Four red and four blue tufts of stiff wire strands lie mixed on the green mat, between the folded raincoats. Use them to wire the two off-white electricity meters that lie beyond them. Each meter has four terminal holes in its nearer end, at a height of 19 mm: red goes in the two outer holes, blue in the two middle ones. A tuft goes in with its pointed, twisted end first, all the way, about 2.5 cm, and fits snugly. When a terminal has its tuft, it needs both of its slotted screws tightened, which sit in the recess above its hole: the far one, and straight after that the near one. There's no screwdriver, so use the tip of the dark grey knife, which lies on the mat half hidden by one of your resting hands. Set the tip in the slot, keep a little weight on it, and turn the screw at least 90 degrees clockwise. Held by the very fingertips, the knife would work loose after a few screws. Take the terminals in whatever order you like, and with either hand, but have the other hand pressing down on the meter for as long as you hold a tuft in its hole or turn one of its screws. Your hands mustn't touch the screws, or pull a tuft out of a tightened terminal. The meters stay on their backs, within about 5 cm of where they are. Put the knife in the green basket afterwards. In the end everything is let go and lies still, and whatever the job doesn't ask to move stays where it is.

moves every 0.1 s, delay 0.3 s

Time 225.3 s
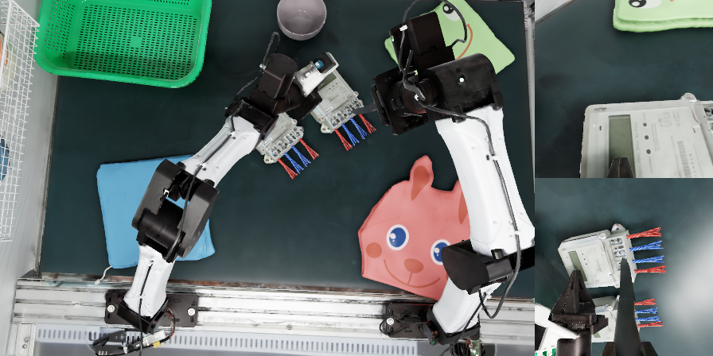C582 R556681310488597519555523420018 L534719336569557544553501415000

R495485499514415480490 L498510495497500502500
R493486499515413479490 L498510495497501502500
R491486500515412479490 L498510495497501502500
R490489500514412479490 L498510495497501502500
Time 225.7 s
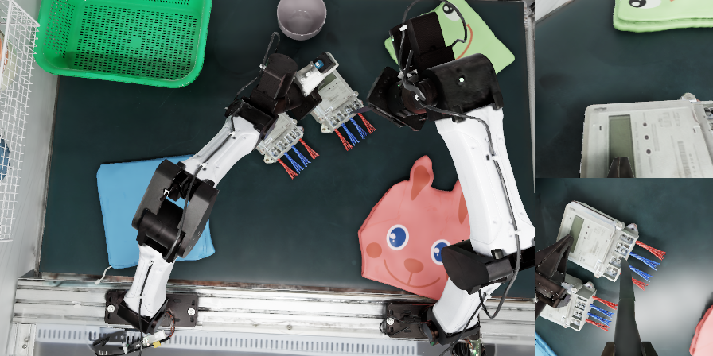C582 R556681310489598519595516472018 L534719336569557544553501415000

R489489501515411479490 L497510495497500502500
R489492501514411478490 L497510495497500502500
R489496500513411477490 L497510496497500502500
R489497500513416479490 L497510495497500502500
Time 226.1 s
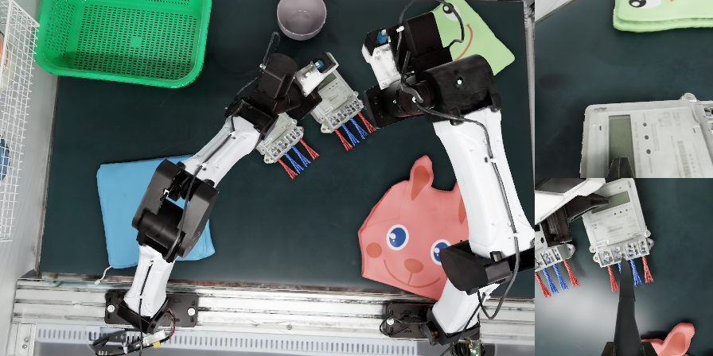C582 R553679311489597521578495563018 L534719336569557544553501415000

R490497499512420480490 L497510495497500502500
R492497499510437484490 L497510495497500502500
R493497499508453488490 L497510495497500502500
R494500501504471493490 L498510495497500502500
